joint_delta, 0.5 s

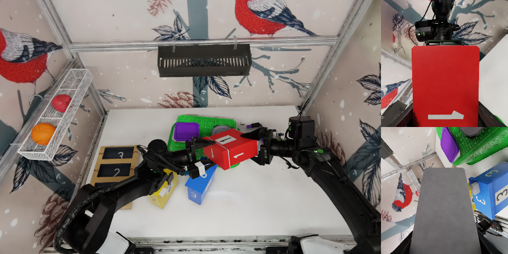R joints 8 70 61 -27 -52 83, 305 -128 282, 38 85 -37, -50 -14 -85, 62. L joints -31 86 43 52 52 53, 273 -15 283, 12 -99 8, -51 -13 -85, 68. Camera -109 48 894, 63 2 -78, 0 -100 -3

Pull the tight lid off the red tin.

R502497497505507504459 L551423437504550486459
